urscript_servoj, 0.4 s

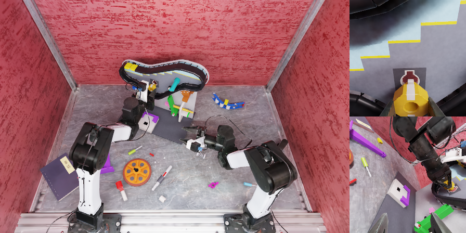R joints 21 102 33 62 -48 -56, 333 -46 154, 36 93 -10, 62 -15 77, 51. L joints -18 119 66 53 3 0, 549 107 196, 92 -38 -1, -38 -92 0, 37. Camera -132 21 962, 57 -3 -82, -1 -100 3
servoj([0.3699, 1.7759, 0.5730, 1.0772, -0.8391, -0.9709]) # right
rq_move(113) # right
servoj([-0.3206, 2.0700, 1.1441, 0.9168, 0.0518, -0.0022]) # left
rq_move(151) # left

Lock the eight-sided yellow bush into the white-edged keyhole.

rq_move(112) # right
servoj([-0.3200, 2.0780, 1.1580, 0.9227, 0.0511, -0.0076]) # left
rq_move(255) # left
